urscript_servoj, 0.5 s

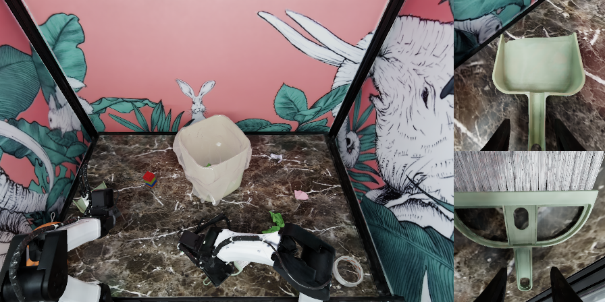R joints 67 102 62 -49 -3 116, 106 -22 23, -6 2 -100, -75 -67 3, 46. L joints 5 86 30 3 -28 -29, 316 405 33, 49 49 -72, 70 -72 -2, 46. Camera -104 -57 912, 63 -1 -78, -1 -100 0
servoj([1.1776, 1.7858, 1.0772, -0.8615, -0.0575, 2.0165]) # right
rq_move(136) # right
servoj([0.0935, 1.5025, 0.5299, 0.0547, -0.4829, -0.5125]) # left
rq_move(136) # left

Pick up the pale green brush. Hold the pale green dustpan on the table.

servoj([1.1778, 1.8045, 1.0593, -0.8009, -0.0597, 2.0164]) # right
rq_move(137) # right
servoj([0.1033, 1.5416, 0.5118, 0.1353, -0.4524, -0.4845]) # left
